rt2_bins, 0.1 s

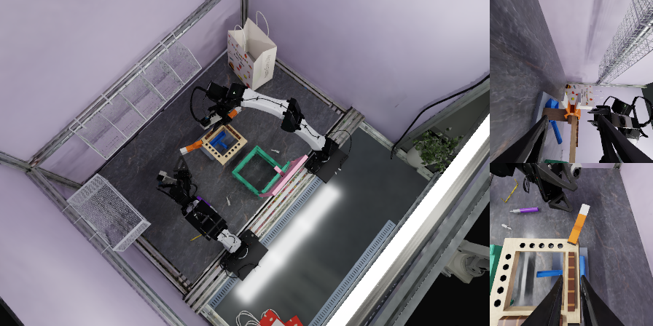R 447 -8 177, 6 65 -76, 100 -6 3, 24. L 453 186 121, 72 -68 -10, 7 -7 100, 66. Camera -11 290 1498, 18 -20 -96, -74 -67 0

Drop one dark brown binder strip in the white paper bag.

0 128 128 127 128 128 128 190 128 128 128 128 128 128 70
